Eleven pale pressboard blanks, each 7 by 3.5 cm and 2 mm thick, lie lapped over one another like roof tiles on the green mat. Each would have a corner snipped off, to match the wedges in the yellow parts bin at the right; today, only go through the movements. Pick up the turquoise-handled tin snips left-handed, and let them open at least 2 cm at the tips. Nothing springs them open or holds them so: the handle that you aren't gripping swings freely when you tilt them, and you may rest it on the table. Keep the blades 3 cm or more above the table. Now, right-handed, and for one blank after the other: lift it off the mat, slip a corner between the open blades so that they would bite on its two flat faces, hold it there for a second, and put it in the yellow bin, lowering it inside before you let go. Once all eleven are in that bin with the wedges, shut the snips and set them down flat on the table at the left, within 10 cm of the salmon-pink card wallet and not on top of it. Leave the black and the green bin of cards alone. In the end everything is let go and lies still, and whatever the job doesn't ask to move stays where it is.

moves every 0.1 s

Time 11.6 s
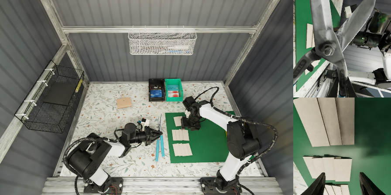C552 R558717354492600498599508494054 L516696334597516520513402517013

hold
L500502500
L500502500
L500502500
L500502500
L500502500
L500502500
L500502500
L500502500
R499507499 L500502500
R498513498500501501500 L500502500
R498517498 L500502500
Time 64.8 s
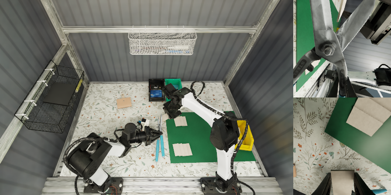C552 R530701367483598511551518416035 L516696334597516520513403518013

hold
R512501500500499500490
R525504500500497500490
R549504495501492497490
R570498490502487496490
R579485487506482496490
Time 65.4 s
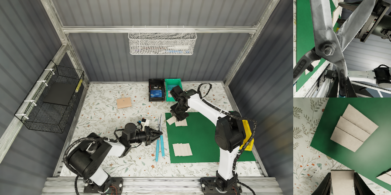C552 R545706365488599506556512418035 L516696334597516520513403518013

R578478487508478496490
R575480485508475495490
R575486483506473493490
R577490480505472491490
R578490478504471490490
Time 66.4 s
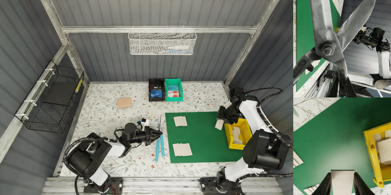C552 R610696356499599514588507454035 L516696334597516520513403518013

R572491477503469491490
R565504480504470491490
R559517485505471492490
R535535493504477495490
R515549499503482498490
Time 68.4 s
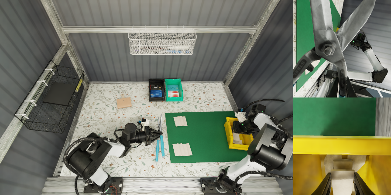C552 R634716350502598519599500486035 L516696334597516520513403518013

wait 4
R501498500
hold
hold
R501498500500501499514
R501498500500501499506
hold
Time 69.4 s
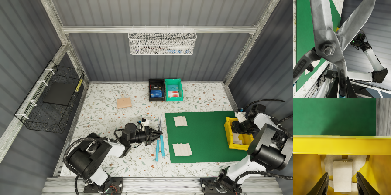C552 R634717350502598519599500486043 L516696334597516520513403518013

hold
hold
hold
hold
R501487499499500500500
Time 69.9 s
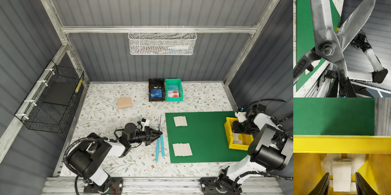C552 R634716350503598519599500486041 L516696334597516520513403518013

R500474499498499500500
R496451502498498499513
R491433504497497498513
R465448508495495498508
R439472511492494499500
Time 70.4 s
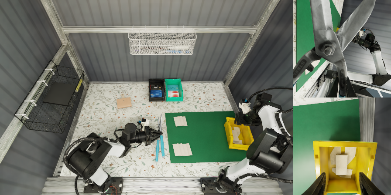C552 R631697355507598521599495490053 L516696334597516520513403518013

R422500510489495501500
R423511511488498501500
R430516514490501499500
R434521518491502498500
R434526521492502497500
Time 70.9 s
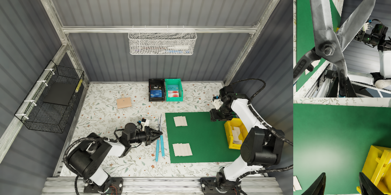C552 R597700361505599510600494503053 L516696334597516520513403518013

R435527523493502497500
R435526524494502496500
R434526526495502496500
R433527525495501496500
R433528523494501496500
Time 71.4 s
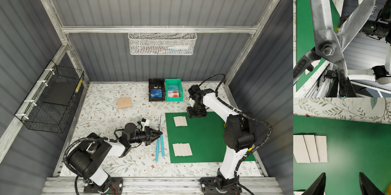C552 R568709371508600505599492508053 L516696334597516520513403518013

R442526518494501496500
R450524514494501496500
R464521508494502496500
R472518505494501496500
R482517501494501496500
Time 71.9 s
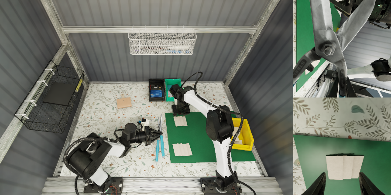C552 R549714379509600503599491510053 L516696334597516520513403518013

R487515499494501496500
R494514497495501496500
R497513496495500496500
R500512495495500496500
R500512496496500497500
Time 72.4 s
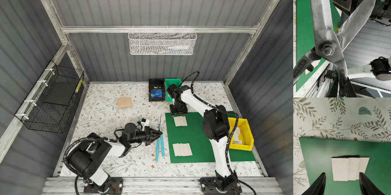C552 R546715379510600501599490509053 L516696334597516520513403518013

R500512496496500497500
R500513496496499497500
R499511497497499497500
R499507498
hold
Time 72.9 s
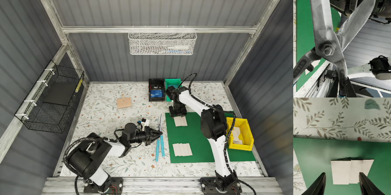C552 R546719378512599498599488510053 L516696334597516520513403518013

R500498501
R501498501
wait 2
R501504501
R501507501
R501510501501501501500
R501513501
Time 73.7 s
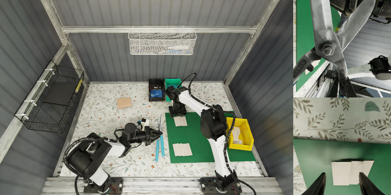C552 R546719378512599499599488510053 L516696334597516520513403518013

R502514500502501501500
R501513502
R501511503
R500504505503501502500
R501502504
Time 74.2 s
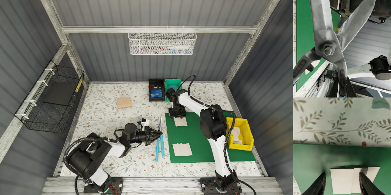C552 R546723378512599499599488510053 L516696334597516520513403518013

R502502502
R502501501
R502501500
hold
hold
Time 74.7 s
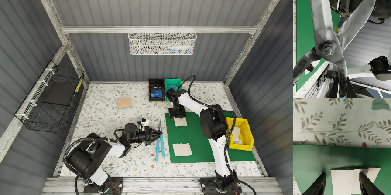C552 R546723378512599501599488510053 L516696334597516520513403518013

hold
hold
hold
R500501500500500500473
R500501500500500500473
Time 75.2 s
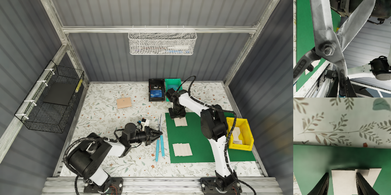C552 R546723378511599501599489509039 L516696334597516520513403518013

R501500499499500499484
R502500499499500499492
R502500499499500499492
R501500499499500499492
R501487499500504500490
R501474499500508502490
R499458498500517505490
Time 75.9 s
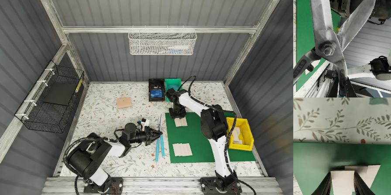C552 R546722377511599499599489505035 L516696334597516520513403518013

R496444500502525508490
R493449496503530511490
R491457490503533512490
R490468486503534513490
R489477486502535513490
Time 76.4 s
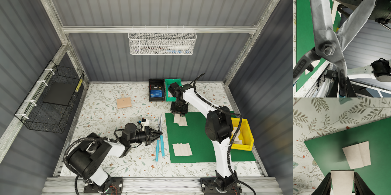C552 R546710374503600499595497469035 L516696334597516520513403518013

R487482488502535514490
R485482493504536515490
R484481495506536515490
R483478496507536515490
R483478499507533514490
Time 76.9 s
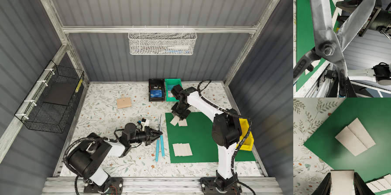C552 R545708367492600501573506432035 L516696334597516520513403518013

R482480500506530513490
R472481502506523511490
R464481501505517509490
R461481502505510508490
R463480505505505506490
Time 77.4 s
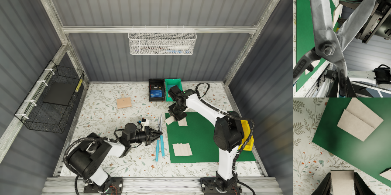C552 R537705365486599507553513417035 L516696334597516520513403518013

R470483508504503505490
R475489506502502504490
R482497502
R485500499
R488498500
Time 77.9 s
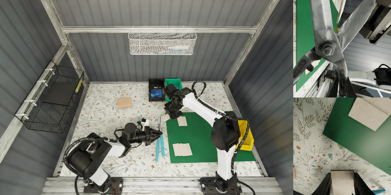C552 R531702367484598510550517415035 L516696334597516520513403518013

R490497501
R491497501
R491498501
R491498501
R491498501
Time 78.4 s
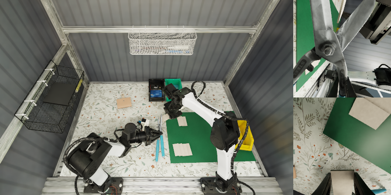C552 R530701367484598510550517415035 L516696334597516520513403518013

R492498501
R495499501
R498499501
hold
hold
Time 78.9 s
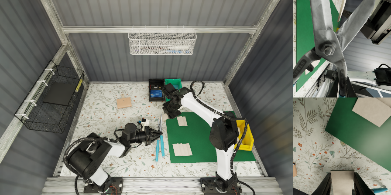C552 R529701367482598510551518416035 L516696334597516520513403518013

hold
hold
hold
hold
hold
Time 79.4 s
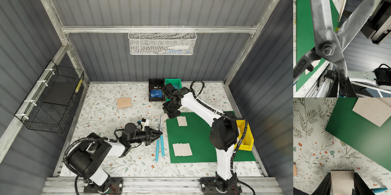C552 R529701367482598510551518416035 L516696334597516520513403518013

hold
hold
hold
R513503499501498499490
R526505499501497498490
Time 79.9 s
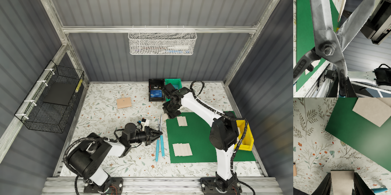C552 R529702367483598509552517416035 L516696334597516520513403518013

R550505494502492496490
R570495492504488496490
R579482491507482496490
R578475490510478496490
R575479487509474494490
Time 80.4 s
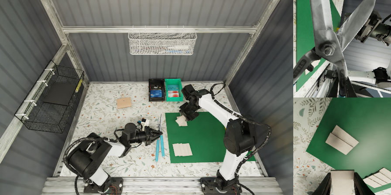C552 R558702364488599507562513422035 L516696334597516520513403518013

R576485483507473492490
R578488482506472491490
R580489480506472490490
R579489479505471490490
R578488479505470489490
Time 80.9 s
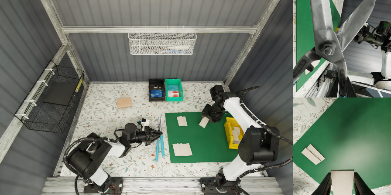C552 R590698360493599511580512441035 L516696334597516520513403518013

R577489478505470489490
R577490477504470489490
R576490477504469489490
R575490478504469489490
R568503482504470490490
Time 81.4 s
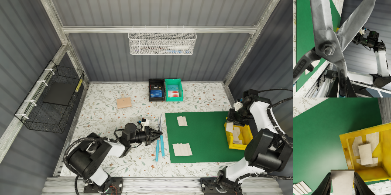C552 R622696352499599513593505464035 L516696334597516520513403518013

R561516486505472490490
R538534494504477493490
R518549499503483495490
R504548504503488498490
R502539507504493498490
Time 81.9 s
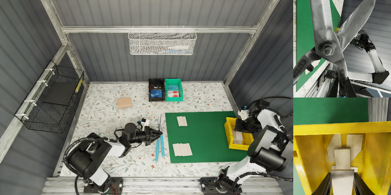C552 R634710347501599512598501482035 L516696334597516520513403518013

R504525510506496497490
R503517510506497498490
R502510507505498499490
R500506504503498499490
R498505502
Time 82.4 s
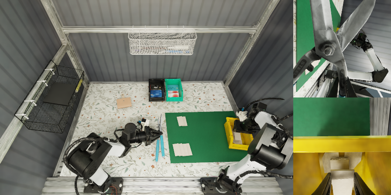C552 R635715350504599516599499484035 L516696334597516520513403518013

R497504500
R497504499
R496505498
R497504499
R498501500
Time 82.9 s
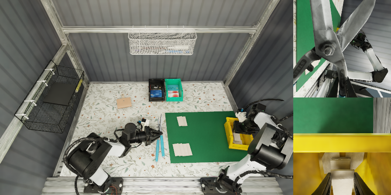C552 R635716349503599515599499485035 L516696334597516520513403518013

R499498502
R499498501
hold
hold
hold
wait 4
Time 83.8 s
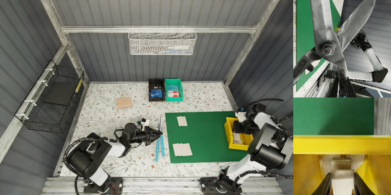C552 R635716350503599516599499485035 L516696334597516520513403518013

R500498500501500500514
R500498500501500500506
hold
hold
hold
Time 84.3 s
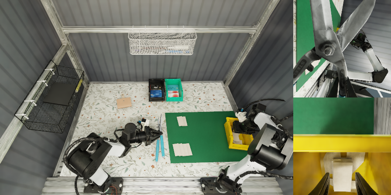C552 R634716350503599517599500485040 L516696334597516520513403518013

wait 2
R501488500
R501476500499500500500
R498452502498498499513
R496433505498497498513
R472445509496496497508
R447467510492495498500
